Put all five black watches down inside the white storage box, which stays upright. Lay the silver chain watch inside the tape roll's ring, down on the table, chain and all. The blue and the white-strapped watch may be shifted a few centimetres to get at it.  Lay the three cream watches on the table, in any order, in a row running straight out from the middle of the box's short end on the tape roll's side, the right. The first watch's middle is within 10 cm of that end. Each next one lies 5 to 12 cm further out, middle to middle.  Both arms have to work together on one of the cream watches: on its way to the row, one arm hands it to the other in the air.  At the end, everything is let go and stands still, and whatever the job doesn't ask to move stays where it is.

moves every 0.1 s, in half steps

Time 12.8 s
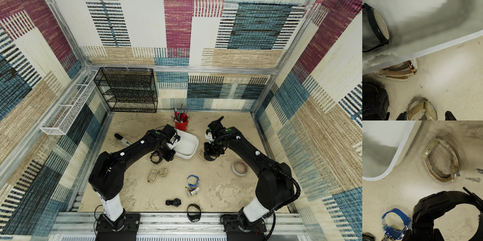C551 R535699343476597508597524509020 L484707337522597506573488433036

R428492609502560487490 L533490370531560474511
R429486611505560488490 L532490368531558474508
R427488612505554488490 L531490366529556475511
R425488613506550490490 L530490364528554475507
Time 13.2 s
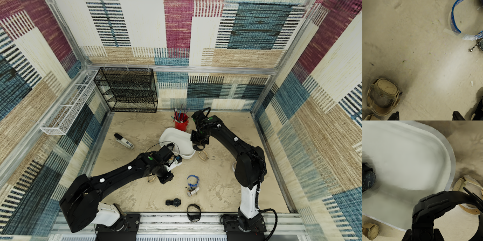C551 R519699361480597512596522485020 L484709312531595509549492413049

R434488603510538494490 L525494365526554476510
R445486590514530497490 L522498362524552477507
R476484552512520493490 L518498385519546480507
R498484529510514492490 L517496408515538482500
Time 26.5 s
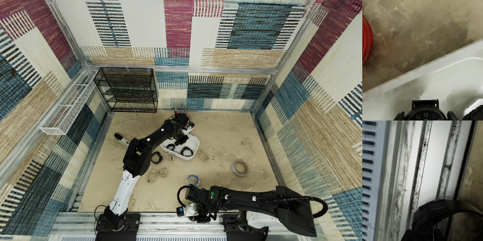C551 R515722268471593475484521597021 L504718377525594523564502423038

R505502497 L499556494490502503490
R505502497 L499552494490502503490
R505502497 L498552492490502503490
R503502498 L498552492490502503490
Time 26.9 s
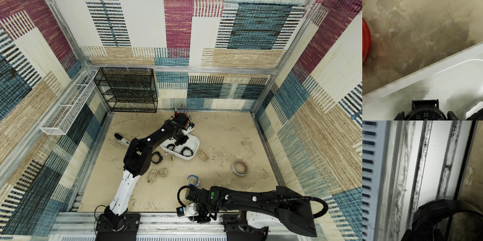C551 R515722268471593475484521597021 L504720377525594523564501423038

R503502498 L498546492491502505514
R503502498 L498532492495502503511
R503502498 L497514495497502502510
hold
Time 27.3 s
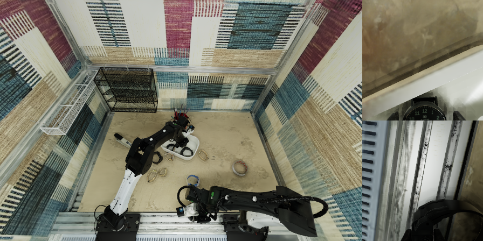C551 R515722268471593475484521597021 L504725376524595519563500423049

hold
hold
L488480482493500504500
L477462463485500511500
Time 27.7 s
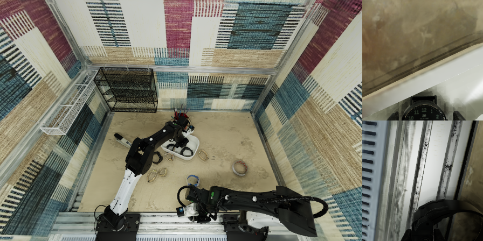C551 R515722268471593475484521597021 L503725375523596517563499422049

R527480492498500488490 L488414479495492503500
R553458484493500474490 L507362508510486492500
R537410493496506481490 L508326518525468479500
R501366511501510497490 L497304515535450469500
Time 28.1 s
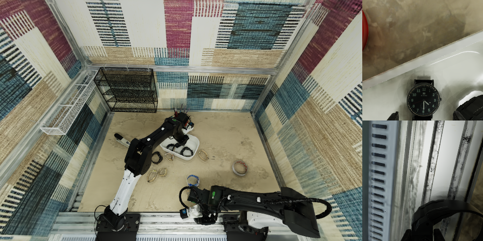C551 R522716266482594472487526596021 L503714375524595519568498427049

R460354564510534513490 L455342472531432469500
R449368606514554517490 L428390441527420471500
R469422641513576507490 L413446422521412472500
R482458657511586499490 L415472426521408472500
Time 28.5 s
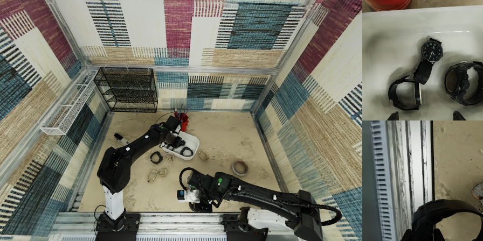C551 R516700279470593481511524596021 L489702361522591534589495455049

R488482663510590494490 L420482435525408470495
R486482668511592496490 L419482437528406468495
R481474675516594500490 L421482436530414472495
R478470682520596503490 L424488433529420475500
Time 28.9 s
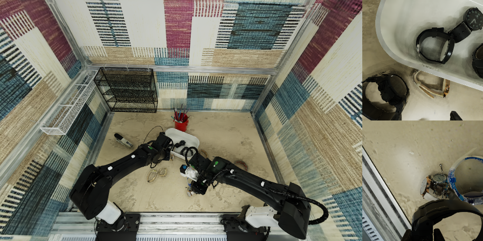C551 R517701297472596491550523584021 L476706347514589544599490489043

R479470684521596504490 L442490445525438479500
R481470684523596503490 L456492458521454484500
R486470684523598503490 L476482486518468488500
R489468685524598505490 L488478502516480491500
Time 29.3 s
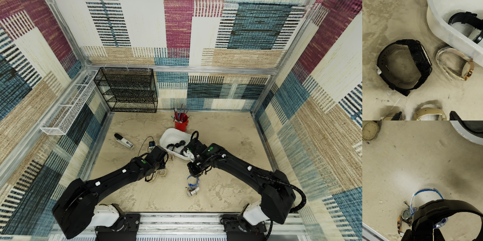C551 R515702322476597506586518548021 L468709336508585551598484512042

R493468685524600505490 L497474511515486494500
R499468684524600505490 L497476511514490497500
R503468682523600503490 L498478508512492498500
R507470677524600502490 L497480506511494499500
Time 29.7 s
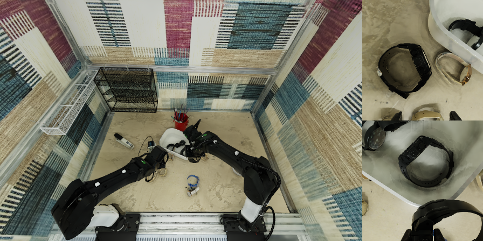C551 R513702344483597519598517505021 L468707337507584554597482514042

R508470674524594502490 L497482504509496500500
R508470670523588501490 L497488504507496501500
R505468653524570502490 L498496501
R504466635524554502490
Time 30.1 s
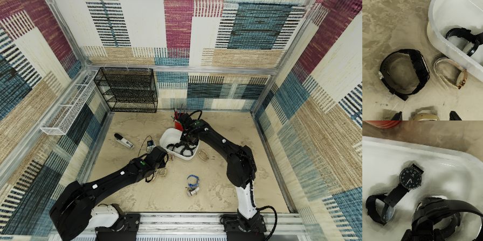C551 R510702366490595528593519470021 L468705338506582557597481516042

R514468591521536500490
R518468561518524499490
R523470542516516496490
R521470538516512496490
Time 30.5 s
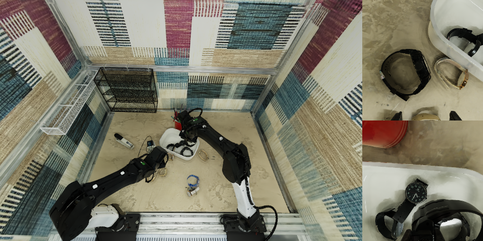C551 R509702370492595530590520462021 L468705338506582558597482516042

R519468542517510497490
R517468543519508496490
R515472540517508497490
R511484528512506498490
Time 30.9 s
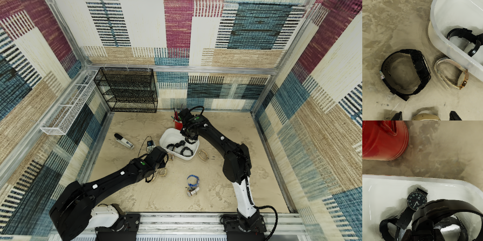C551 R511699373494594534589520460021 L468705338506582558597482516042

R504494516506502499490
R498498508
R496500505
R497500502
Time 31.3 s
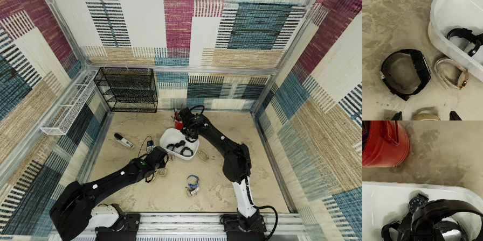C551 R512698376495593537589521459021 L468705338506582558597482516042

hold
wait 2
R496520505505496504490 L489494513516474500500
R492538511511492508490 L480490525533448502500
R497566504507492505490 L482498521542436506500
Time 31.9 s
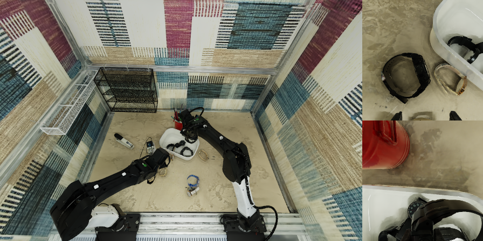C551 R512705376495593538589521460021 L468705339499577564595481524042

R501566497505494504490 L486510517544434510500
R495544503508494507490 L506522519543446511500
R493540504507496508490 L522522527542456509500
R496538497503496505490 L515524547533468507500
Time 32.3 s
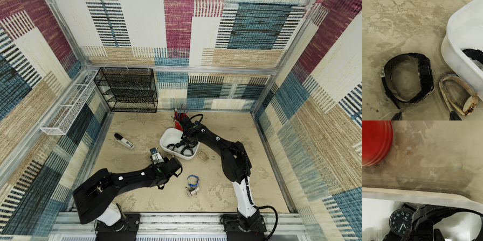C551 R513715375495593538590521461021 L470711339481567572590483539042

R501538493499496503490 L505522566529476502500
R502528492 L483520569521480500500
R502520492 L470522569514484501500
R502514492 L465522556507488505500
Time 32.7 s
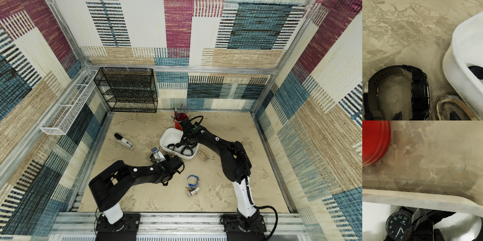C551 R513718376494592539590522462021 L469717347473560576586479547042

R501514490 L465522545502492508500
R503514489 L475518525500496509500
R503514489 L484512513499498507500
R501512490496498500514 L490510506499500507500
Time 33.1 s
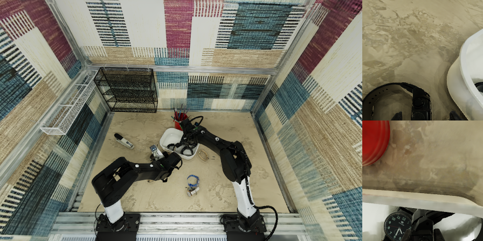C551 R513718376494592539590522462021 L467718352471558576584478549042

R501508490496498500511 L489510504498500508500
R503508489496498500510 L487512501496500509500
R502504495 L487512501496498509500
L487512501495498507500
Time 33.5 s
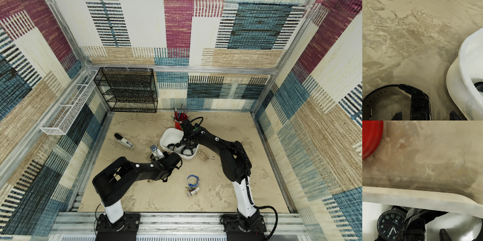C551 R513720374493593537590522463032 L467719352471558576585479548042

R498494501 L488508500497498506500
R510470492498498497500 L493502499497498504460
R520448482494496494500 L497500499499500503460
R515396489510490497500 L499500498500500500477
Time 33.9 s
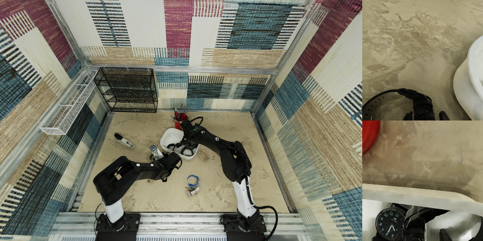C551 R514720373494594535591519464032 L465719352468557576585482549024

R507346501527484503500 L502502499497500499477
R511358450535472501500 L489488485490500508477
R520398395537462496500 L478472473481502515490
R531460346528456484500 L508420493488514507490
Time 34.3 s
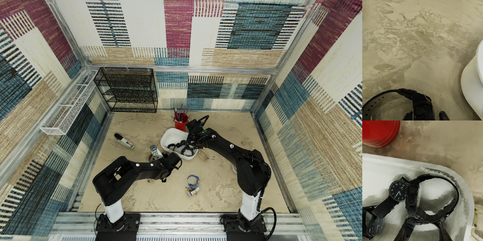C551 R519705361489590543595522478032 L464719350466560573586489549024

R514488341527450483500 L545368519497528495490
R510490353531450485495 L584342556511550483490
R516486361533452486495 L604342575516566480490
R523480364536456487495 L597400576511580487479
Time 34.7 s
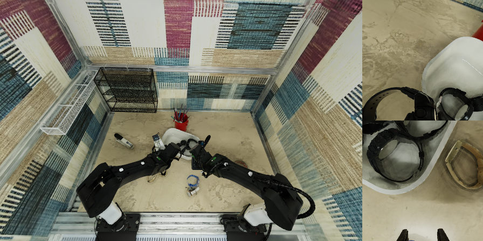C551 R523708331485588546599513507027 L473701357485560578594484531021

R526482366536460487500 L599444575508590493479
R522482371536464491500 L601468574507596496479
R519482375537466496500 L608472575509600495490
R498492373532460505500 L606470583512592493490
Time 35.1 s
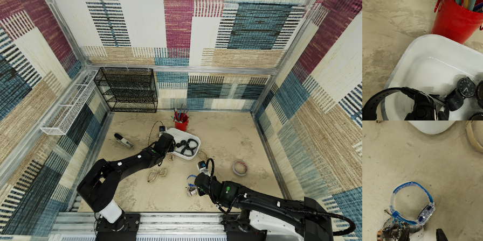C551 R524707306473580553593507537026 L481702367515565574599485493021

R480506369529454511500 L600460589515584489490
R499542411519470501500 L583448584518564488490
R520568457512488493500 L567448575518550488490
R523546501509506495500 L551450547518534488490
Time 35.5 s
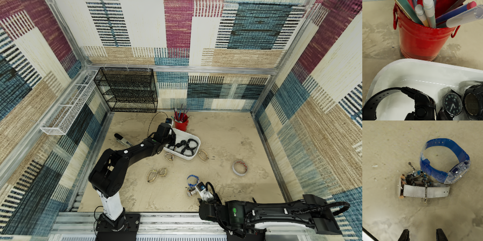C551 R526716290465579551582500557026 L489703379535565568593483468021

R508516510508508502500 L541450528516524489490
R490486510509508511500 L531454515515516489490
R487482510507508512500 L528454517515510489490
R492486507507506508500 L526454518515508489490
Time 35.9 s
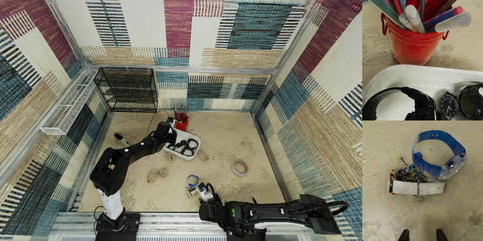C551 R526717291466578553583499555026 L490702379539564566591483463021

R494488506507504508500 L524454519515506489490
R494490506506504506500 L521458518515506489490
R496492505503504505500 L514468513511504491490
R499494503 L508482507506502494490
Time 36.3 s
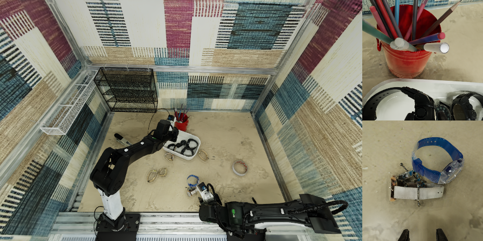C551 R526716291465576555585500553026 L493698381543559568589481459021

L504490503
L501494502
hold
hold
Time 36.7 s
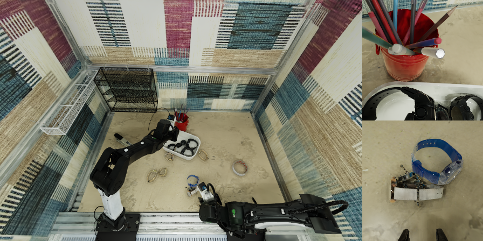C551 R526716291465575556585501553026 L493697382544558568589481459021

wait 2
R475510509500496504500 L501512513505496497490
R452520517501494511500 L501524527510494494490
R450530526500494509500 L500554525509494495490
R459536525499494507500 L496586514502494499490
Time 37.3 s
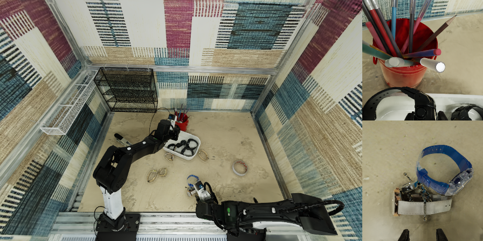C551 R522719294464574557585501553026 L495699385546553571588480458021

R478540522498494501500 L488602500495494503490
R488540520497496499500 L485602494493496504490
R495532512 L484588493493496504490
R496520505 L483576491493496504490
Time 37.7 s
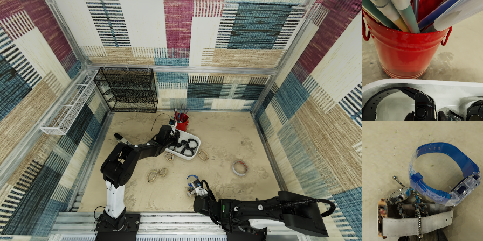C551 R521724298466575557585499552026 L495712385545556570589481458021

R492508498497496502500 L485554490495496503490
R495508498 L486540492495496503490
R498510497 L487528493497496502490
R498508497 L487526493497496502490
